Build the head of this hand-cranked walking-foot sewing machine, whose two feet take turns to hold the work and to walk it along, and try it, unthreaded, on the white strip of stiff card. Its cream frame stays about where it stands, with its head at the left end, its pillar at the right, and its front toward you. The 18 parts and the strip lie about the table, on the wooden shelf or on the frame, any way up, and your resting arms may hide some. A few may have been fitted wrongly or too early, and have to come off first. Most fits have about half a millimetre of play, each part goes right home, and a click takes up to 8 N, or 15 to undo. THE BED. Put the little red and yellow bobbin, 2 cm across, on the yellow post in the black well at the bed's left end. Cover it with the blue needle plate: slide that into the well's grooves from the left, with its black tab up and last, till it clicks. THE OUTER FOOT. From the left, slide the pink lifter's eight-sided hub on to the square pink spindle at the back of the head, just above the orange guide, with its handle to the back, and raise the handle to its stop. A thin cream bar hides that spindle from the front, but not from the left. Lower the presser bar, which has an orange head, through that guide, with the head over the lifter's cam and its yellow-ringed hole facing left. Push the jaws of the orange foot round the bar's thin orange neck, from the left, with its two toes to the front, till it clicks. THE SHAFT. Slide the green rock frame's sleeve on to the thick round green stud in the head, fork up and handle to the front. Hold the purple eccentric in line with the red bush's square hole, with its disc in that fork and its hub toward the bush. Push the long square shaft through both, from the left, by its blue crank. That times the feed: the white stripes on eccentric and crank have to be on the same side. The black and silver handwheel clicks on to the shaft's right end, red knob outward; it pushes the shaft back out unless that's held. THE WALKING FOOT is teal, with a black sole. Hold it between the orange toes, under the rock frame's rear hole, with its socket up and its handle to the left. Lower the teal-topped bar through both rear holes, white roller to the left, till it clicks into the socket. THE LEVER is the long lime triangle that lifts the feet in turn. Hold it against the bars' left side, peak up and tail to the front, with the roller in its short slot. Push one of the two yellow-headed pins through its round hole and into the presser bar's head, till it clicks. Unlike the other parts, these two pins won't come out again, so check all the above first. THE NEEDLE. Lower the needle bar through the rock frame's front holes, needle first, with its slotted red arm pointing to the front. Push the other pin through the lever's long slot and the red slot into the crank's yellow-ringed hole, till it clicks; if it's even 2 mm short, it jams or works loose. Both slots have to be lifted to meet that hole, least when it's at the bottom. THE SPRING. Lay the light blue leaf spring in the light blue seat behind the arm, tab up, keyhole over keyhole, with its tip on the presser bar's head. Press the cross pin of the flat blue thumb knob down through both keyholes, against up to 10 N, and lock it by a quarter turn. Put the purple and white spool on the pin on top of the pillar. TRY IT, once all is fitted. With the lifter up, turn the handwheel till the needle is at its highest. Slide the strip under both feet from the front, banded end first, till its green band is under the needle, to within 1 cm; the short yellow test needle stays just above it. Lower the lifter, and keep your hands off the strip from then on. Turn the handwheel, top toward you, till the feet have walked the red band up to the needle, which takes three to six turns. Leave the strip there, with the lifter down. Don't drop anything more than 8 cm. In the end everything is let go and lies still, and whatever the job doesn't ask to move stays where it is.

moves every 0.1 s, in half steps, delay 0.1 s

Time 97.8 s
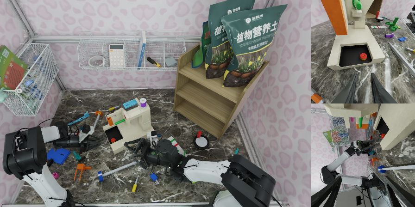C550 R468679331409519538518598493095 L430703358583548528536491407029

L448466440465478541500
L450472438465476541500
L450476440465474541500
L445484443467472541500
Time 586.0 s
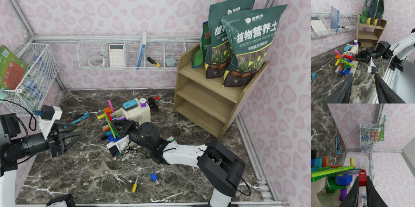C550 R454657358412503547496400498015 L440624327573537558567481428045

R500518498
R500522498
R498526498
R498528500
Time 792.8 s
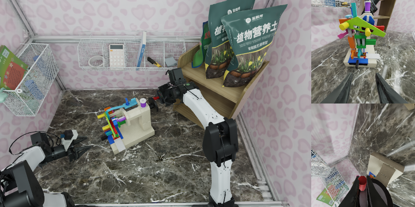C550 R499673401446569548539571441016 L424685348578532554558499418050

R506452487503500508500
R509452484503502506500
R511452482503502506500
R514454479
R516456477
R516460475
R516460475
R516460475
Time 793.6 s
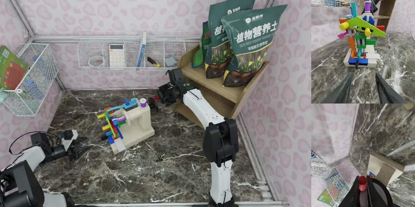C550 R500673401447569549538571441016 L424685348578532554558499418050

R516460475
R516460475
R514462475
R514468477
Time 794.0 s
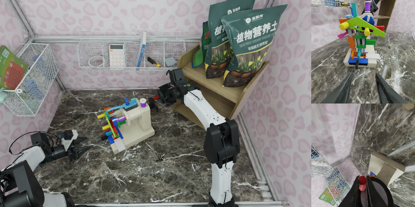C550 R500671401446568550536572442016 L424685348578532554558499418050

R511482482
R506494489
R501502496
R498506502
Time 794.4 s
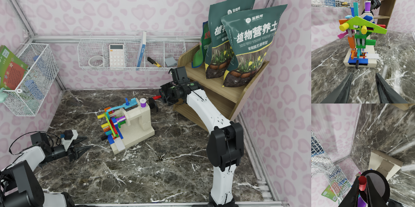C550 R501667398446568550536572441016 L424685348578532554558499418050

R498506502
R498506502
R498506502
R498504502
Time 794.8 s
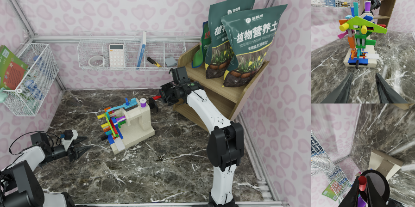C550 R502667398445567550536573441016 L424685348578532554558499418050

R498504502
R501502494496500499500
R505500485493500497500
R509504474491500496500
R514508465487498496500
R517512460487500494500
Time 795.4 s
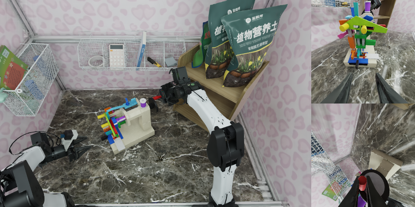C550 R502667398445567550536573441016 L424685348578532554558499418050

R515516461487500494500
R514522465487500496500
R512526467487500496500
R511528470487500496500
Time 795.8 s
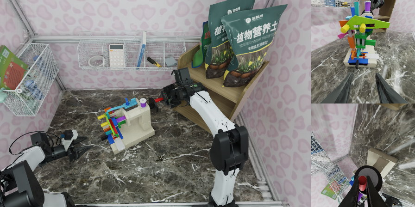C550 R504667393446569548537571440016 L424685348578532554558499418050

R509530470489500496500
R509532472489500496500
R507532474491500498500
R505528481493500497500
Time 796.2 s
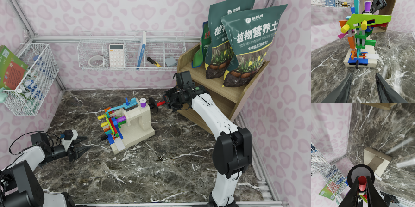C550 R507670389447572546538568437016 L424685348578532554558499418050

R503520485
R502510489
R502506489
R504506489
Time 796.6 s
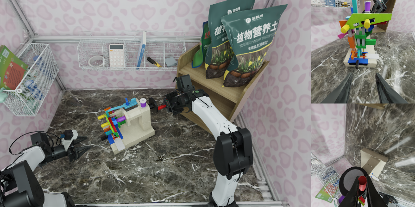C550 R507674388448573544538566436016 L424685348578532554558499418050

R504510489
R504512489498500500500
R504510489500500500500
R502506491502500502500
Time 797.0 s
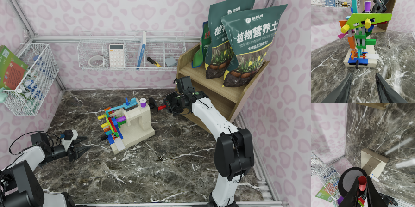C550 R507675388447571546538569438016 L424685348578532554558499418050

R501504494
R499504494
R499504494
R501504494
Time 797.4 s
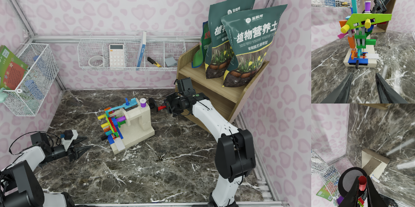C550 R507675388446570548537570439016 L424685348578532554558499418050

R501504494
R499504494
R501504494
R501504494
R501504494
R499504494
R502512500500500500500
R503520504504500499500
R507540503500502498500
R508554501495502495500
R505542505497502496500
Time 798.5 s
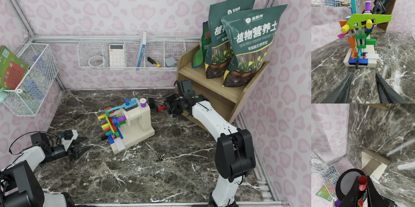C550 R507677388446569549537571440016 L424685348578532554558499418050

R502534510501502496500
R499530514502502498500
R495530519504502497500
R492528524
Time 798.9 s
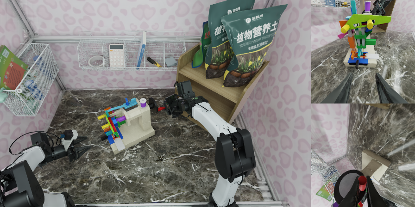C550 R507678389445567550536573441016 L424685348578532554558499418050

R489526528506500499500
R486520535508500501500
R483512540510500500500
R481506542513500502500
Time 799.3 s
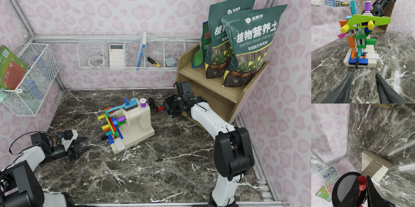C550 R506680390445567550536573442016 L424685348578532554558499418050

R478498547515500503500
R476490549517500503500
R475484553519500505500
R474478556519502505500
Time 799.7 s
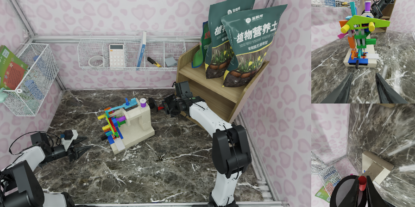C550 R505681392444567550536573442016 L424685348578532554558499418050

R472472558521502506500
R472466560523502506500
R471460562523502506500
R471456562523502506500
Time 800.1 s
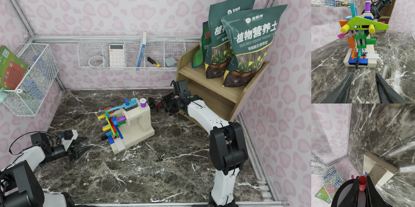C550 R503682395444566550536574443016 L424685348578532554558499418050

R472450560524502508500
R475448553524502508500
R477446551521502506500
R476442549521502506500
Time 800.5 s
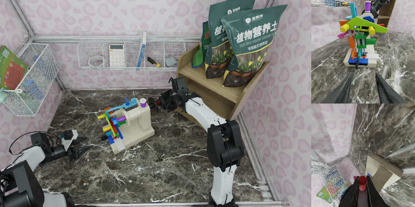C550 R501680399443564551536576445016 L424685348578532554558499418050

R476442547520502507500
R479446540518502507500
R481448538516502507500
R482452536515502505500
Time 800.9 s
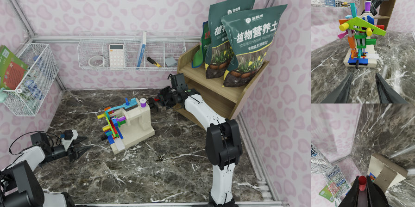C550 R499676401443563552536576446016 L424685348578532554558499418050

R480450534515502505500
R481452530513502506500
R483454528511502506500
R484456523511502504500
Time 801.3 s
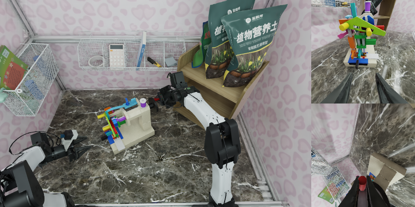C550 R499675401444566550537574444016 L424685348578532554558499418050

R486458521509502504500
R487460519509502504500
R489464516507502505500
R490468514507502505500
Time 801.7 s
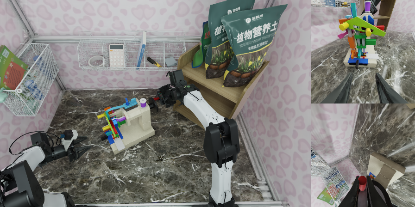C550 R499674401445568549538572442016 L424685348578532554558499418050

R492474512507502505500
R492476512509500504500
R492476512509500504500
R492476512509500504500
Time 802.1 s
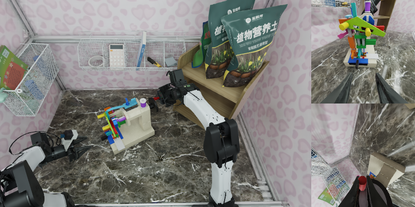C550 R500674401446568549537572442016 L424685348578532554558499418050

R492476512509500504500
R492476512509500504500
R492476512509500504500
R492476512509500504500
R492478512509500504500
R494482509507500503500
R497488507505500503500
R498494502502500502500
R500500500500500500500
R500502500
R500502500500500500517
R500502500500500500517
R502502502500500500511
R509504504
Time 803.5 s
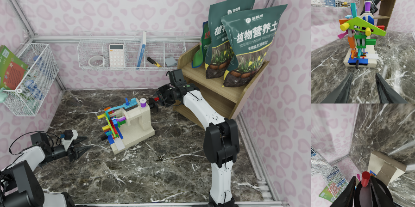C550 R498673400443567548537573442032 L424685348578532554558499418050

R512504508501506496500
R512504508501506496500
R512504508501506496500
R511504506
R509504506
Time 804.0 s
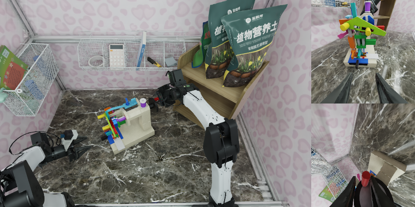C550 R498673400444567548537572442032 L424685348578532554558499418050

R507502503
R502502502
hold
hold
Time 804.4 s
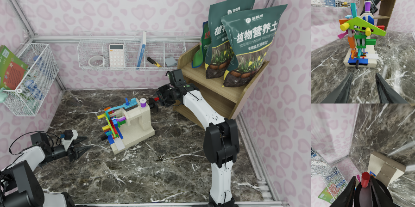C550 R499674401445568549537572442032 L424685348578532554558499418050

hold
R515486481498498500500
R530474464494496499500
R544458451494496499500
R551452446494496499500
R550452450496496499500
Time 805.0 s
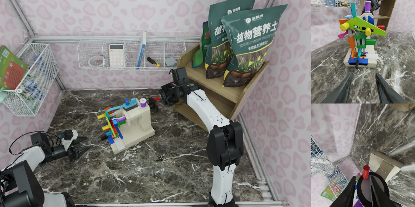C550 R503667398446567550536573442032 L424685348578532554558499418050

R544458453496496499500
R528482464494494499500
R512500475494494499500
R501510484494492499500
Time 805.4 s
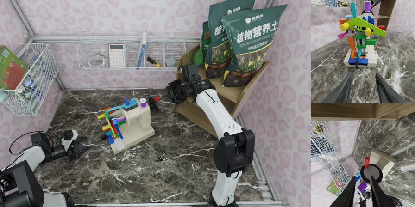C550 R510659394446566552535574443032 L424685348578532554558499418050

R500512488494494499500
R500510488494494499500
R498510490494494501500
R499508492496494501500
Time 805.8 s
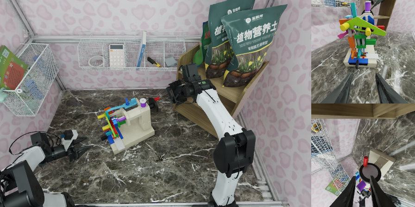C550 R510659393446567551536573442032 L424685348578532554558499418050

R499506496
R500504498
R500504500
hold
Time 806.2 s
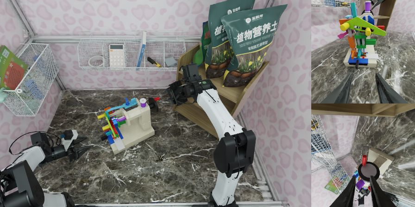C550 R510659392445567549537573442032 L424685348578532554558499418050

R500504502
R498502502
R491502485500504500500
R484502470
R484500466502506500500
R482488467506504499500
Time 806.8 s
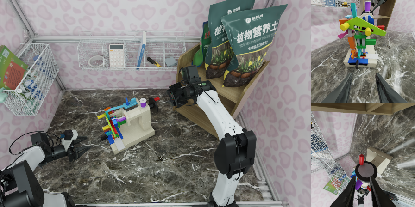C550 R510661390445569547537571441032 L424685348578532554558499418050

R483482475508504501500
R488486480506504501500
R489492482504504501500
R489494484
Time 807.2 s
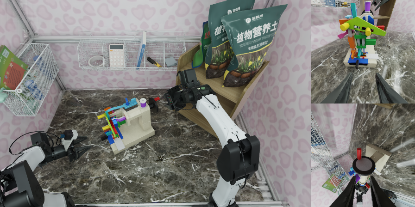C550 R507661384444568547538571441032 L424685348578532554558499418050

R489494484
R491492483
R491490485
R492490491
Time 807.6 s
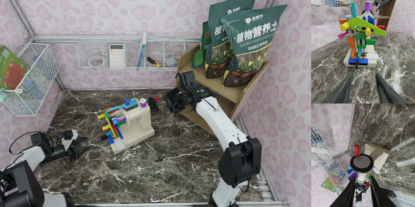C550 R506661381444569547538571441032 L424685348578532554558499418050

R493490497
R496492501
R498492500
R498492500
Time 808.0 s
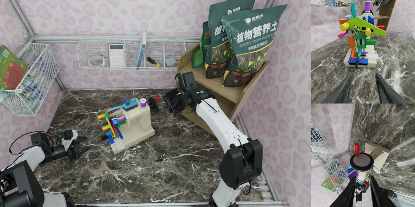C550 R506661380445568548538572441032 L424685348578532554558499418050

R498494500
hold
hold
hold
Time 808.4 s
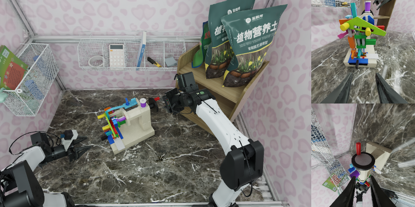C550 R505660380445567549537573442032 L424685348578532554558499418050

hold
hold
hold
hold
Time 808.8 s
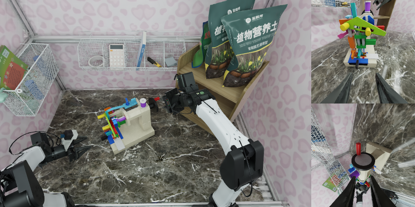C550 R505660380445567549537573442032 L424685348578532554558499418050

hold
hold
hold
hold
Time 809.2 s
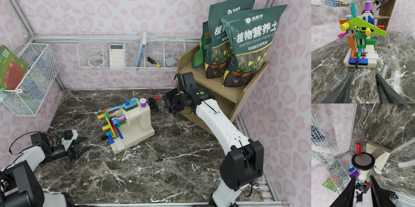C550 R505660380445567549537573442032 L424685348578532554558499418050

hold
hold
hold
hold
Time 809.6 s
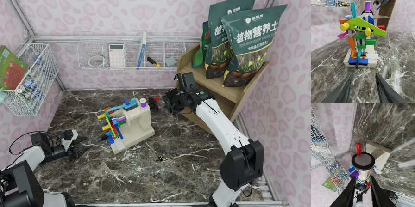C550 R505660380445567549537573442032 L424685348578532554558499418050

done
